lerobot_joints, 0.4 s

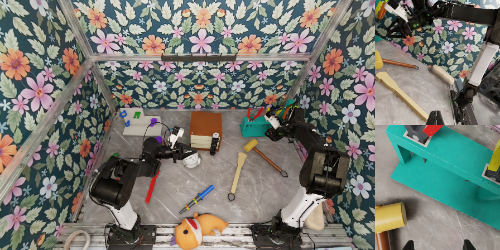R joints -15 106 80 -32 -18 -40, 463 -378 122, 57 16 -81, 46 -88 15, 44. L joints -18 98 37 73 71 -45, 289 43 216, 1 -100 5, -83 2 56, 0. Camera -119 66 889, 64 1 -77, 0 -100 -1
{"right_j1.pos": -14.7, "right_j2.pos": 105.7, "right_j3.pos": 80.5, "right_j4.pos": -31.6, "right_j5.pos": -17.6, "right_j6.pos": -39.5, "right_grip.pos": 47, "left_j1.pos": -17.7, "left_j2.pos": 98.0, "left_j3.pos": 37.2, "left_j4.pos": 72.9, "left_j5.pos": 70.9, "left_j6.pos": -45.5, "left_grip.pos": 0}

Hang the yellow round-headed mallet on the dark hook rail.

{"right_j1.pos": -8.6, "right_j2.pos": 111.5, "right_j3.pos": 89.5, "right_j4.pos": -53.5, "right_j5.pos": -8.1, "right_j6.pos": -42.2, "right_grip.pos": 46, "left_j1.pos": -17.7, "left_j2.pos": 98.0, "left_j3.pos": 37.2, "left_j4.pos": 72.9, "left_j5.pos": 70.9, "left_j6.pos": -45.5, "left_grip.pos": 0}
